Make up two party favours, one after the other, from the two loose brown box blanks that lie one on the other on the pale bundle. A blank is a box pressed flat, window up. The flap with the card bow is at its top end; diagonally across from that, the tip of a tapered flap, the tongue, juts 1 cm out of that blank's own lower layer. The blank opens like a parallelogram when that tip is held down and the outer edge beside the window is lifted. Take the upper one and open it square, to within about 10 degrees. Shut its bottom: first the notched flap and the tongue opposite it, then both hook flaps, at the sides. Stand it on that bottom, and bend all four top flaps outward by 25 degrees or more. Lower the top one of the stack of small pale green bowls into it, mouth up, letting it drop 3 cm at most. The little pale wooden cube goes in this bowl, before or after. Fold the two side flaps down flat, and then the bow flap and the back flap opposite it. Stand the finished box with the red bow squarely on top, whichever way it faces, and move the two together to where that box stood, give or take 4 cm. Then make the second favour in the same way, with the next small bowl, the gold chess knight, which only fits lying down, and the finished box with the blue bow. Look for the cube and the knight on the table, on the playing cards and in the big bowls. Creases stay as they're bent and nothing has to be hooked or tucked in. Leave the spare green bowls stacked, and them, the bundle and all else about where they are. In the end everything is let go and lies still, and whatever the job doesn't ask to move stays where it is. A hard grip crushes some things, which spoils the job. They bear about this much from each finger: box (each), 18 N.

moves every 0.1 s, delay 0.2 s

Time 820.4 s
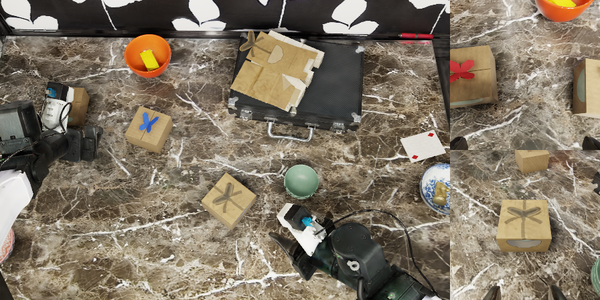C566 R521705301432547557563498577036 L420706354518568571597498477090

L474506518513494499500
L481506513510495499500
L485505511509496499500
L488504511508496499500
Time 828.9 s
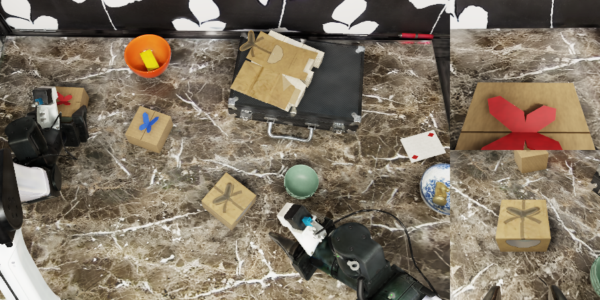C566 R521705301432547557564498577036 L405725377508536593600501491078

L516434493503503501500
L530443486503506500500
L539467480501508500500
L542490475498508499500
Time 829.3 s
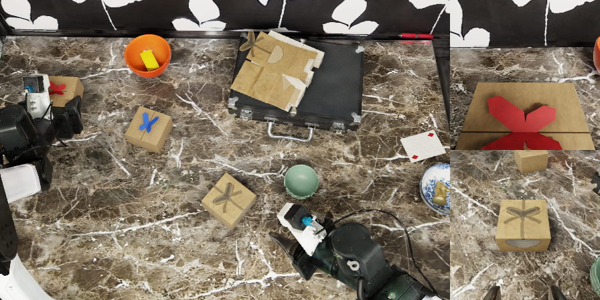C566 R521705301432547557564498577036 L407709375509535593599501490078

L539501476498507499500
L537499477500507500500
L535490479503507500500
L533483482505506501500
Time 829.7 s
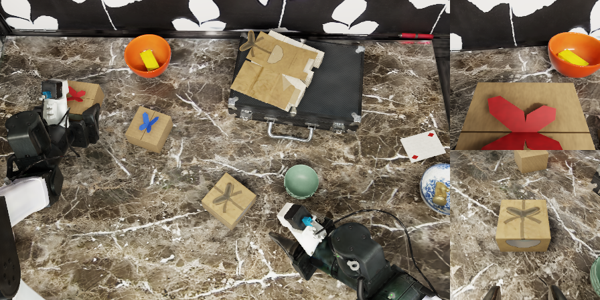C566 R521705301432547557564498577036 L421707367518539590598500480078

L534481483506506501500
L535483483506506500500
L534485482505505500500
L533485483506505500500
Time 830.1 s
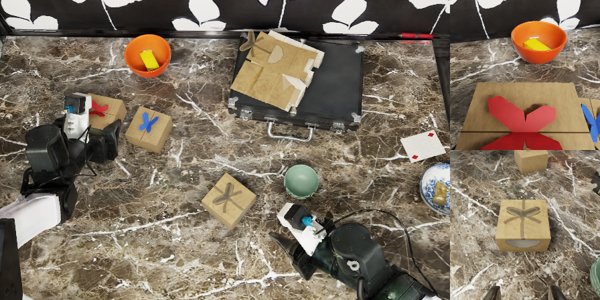C566 R521705301432547557564498577036 L433707358527540588596499471078

L533483483506505500500
L532483484507505500500
L533483484507505499500
L533484484506504499500
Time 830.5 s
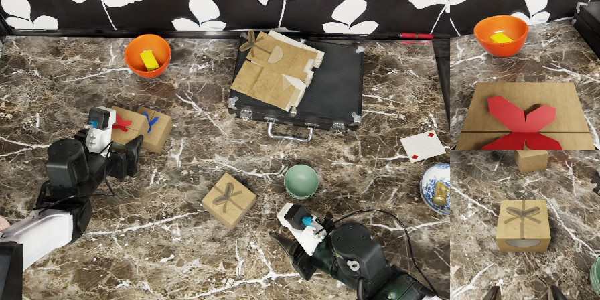C566 R521705301432547557564498577036 L445707350534541585593499463078

L532484485506504499500
L533483485507504499500
L532485484506504499500
L532486484506504498500
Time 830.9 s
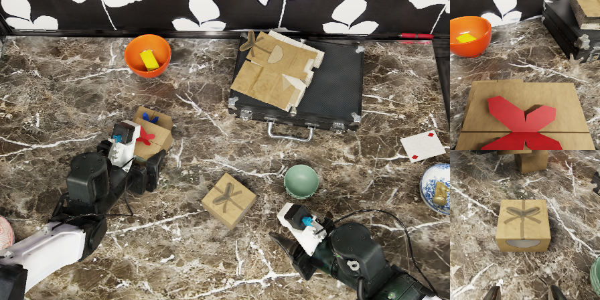C566 R521705301432547557564498577036 L458707343542540582589500455078

L532485484506503498500
L532484484506503498500
L532484485506503497500
L531484486506503497500
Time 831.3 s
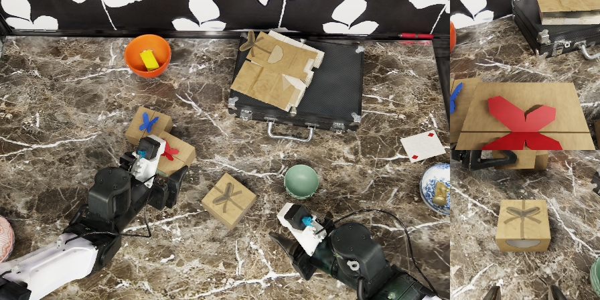C566 R521705301432547557564498577036 L470707335548541577585501447078

L531486486505503497500
L532485486505503497500
L533486486505502497500
L531486488505502496500
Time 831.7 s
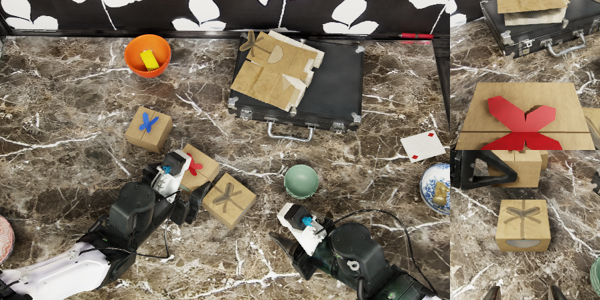C566 R521705301432547557564498577036 L482707327555540573580502440078

L527486492505501496500
L523486497505500496500
L515484504505498496500
L513486507505498495500
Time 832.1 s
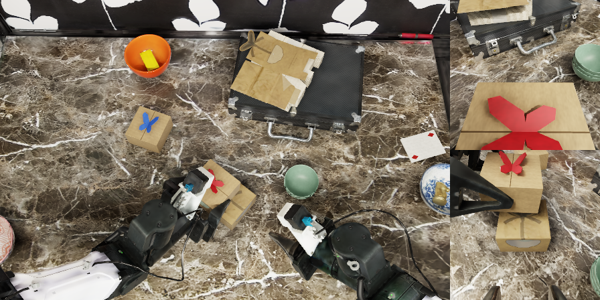C566 R521705301432547557564498577036 L491708319560541569575502434078

L511488508505498494500
L512492507505498495500
L511491506505499495500
L510489506506499494500
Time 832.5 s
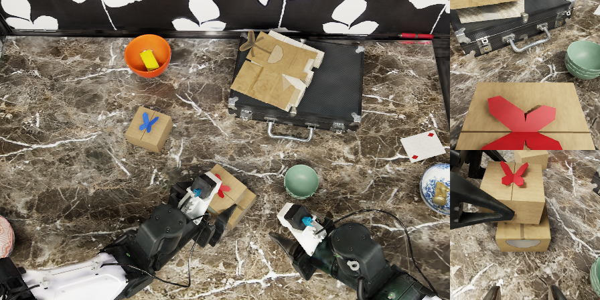C566 R521705301432547557564498577036 L494710317560542569575503433078

L509489506506499494500
L509491505505499494500
L509493504504499495500
L506492505504498496500
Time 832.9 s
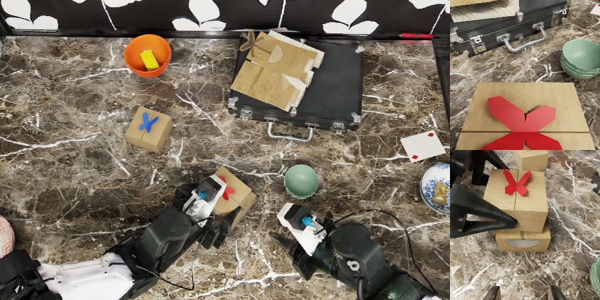C566 R521705301432547557564498577036 L496711317561540568574503433078

L504490505504498496500
L503489506504498496500
L503489506504498496500
L503489506504498496500
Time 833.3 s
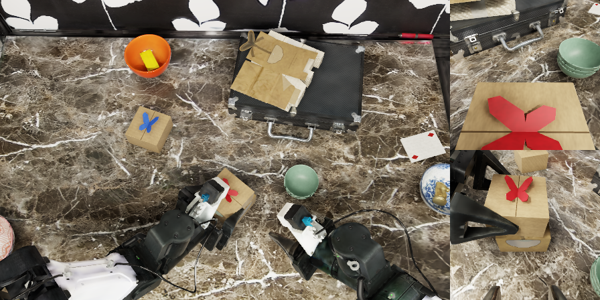C566 R521705301432547557564498577036 L497712316561540568574503432078

L503490506504498496500
L502491505503499497500
L502493504502499497500
L502495502
